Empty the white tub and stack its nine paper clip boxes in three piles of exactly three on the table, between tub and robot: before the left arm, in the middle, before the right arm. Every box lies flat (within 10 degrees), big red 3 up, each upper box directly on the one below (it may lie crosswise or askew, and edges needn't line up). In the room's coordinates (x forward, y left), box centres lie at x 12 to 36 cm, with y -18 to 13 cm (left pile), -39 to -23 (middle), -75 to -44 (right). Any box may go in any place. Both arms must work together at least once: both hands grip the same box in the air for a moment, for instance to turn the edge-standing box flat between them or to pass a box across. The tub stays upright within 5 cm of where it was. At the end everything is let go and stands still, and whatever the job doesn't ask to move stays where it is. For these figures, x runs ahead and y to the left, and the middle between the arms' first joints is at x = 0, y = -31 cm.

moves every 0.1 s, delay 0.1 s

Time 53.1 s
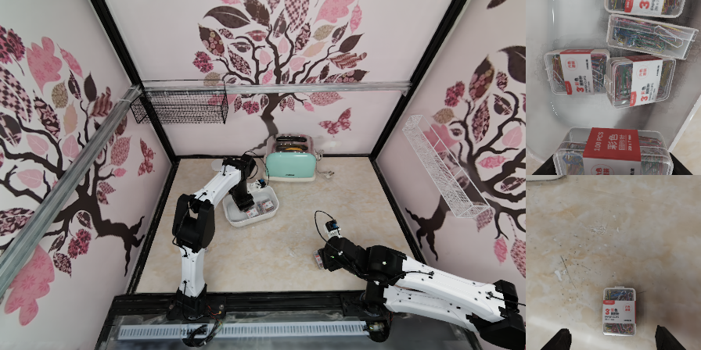C549 R553688323480581556595503530064 L476694372496600504551505414069

R503503498 L570491438499494496490
R502503498 L569498439499493495490
R502503499 L566515444499493494490
R501502499 L566527452501493492490
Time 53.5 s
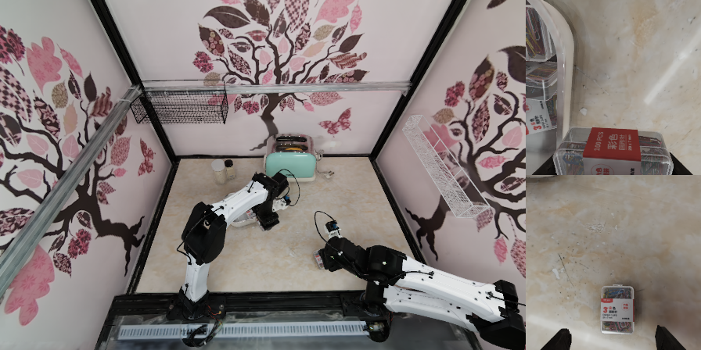C549 R554688323481581555595502530064 L499696351496600501550503413069

R501502500 L548527468501495493490
R500502499 L532524480500497496490
R500502499 L516512494500497497490
R500502499 L508503501501498497490
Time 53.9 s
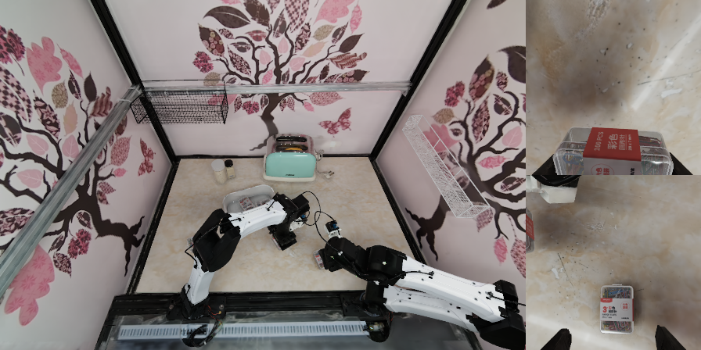C549 R554688322481581555595502530064 L513706338498600499551501414069

L506497501501499497490
L505496500
L504496499
L504496499
